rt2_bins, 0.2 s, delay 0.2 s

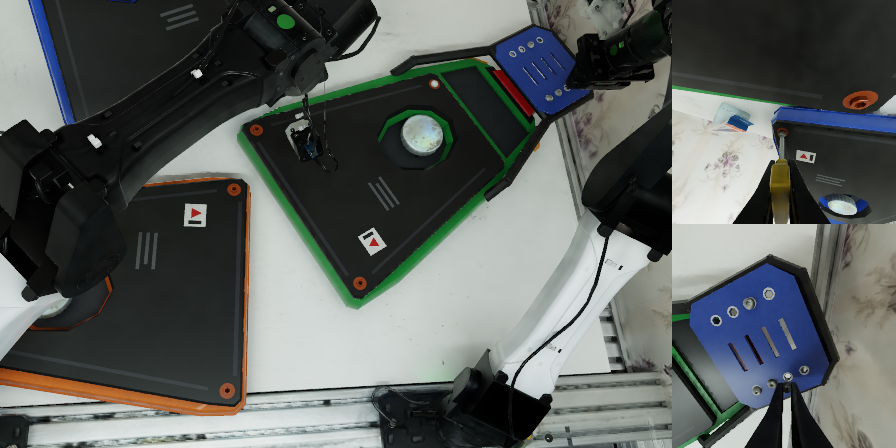R 457 -521 108, 24 3 -97, 9 -100 -1, 10. L 448 -72 108, 57 4 -82, -33 92 -19, 12. Camera -11 -5 735, 35 -20 -92, -7 -98 19

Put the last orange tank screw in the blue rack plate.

0 129 127 126 128 128 128 244 127 127 126 129 129 128 255
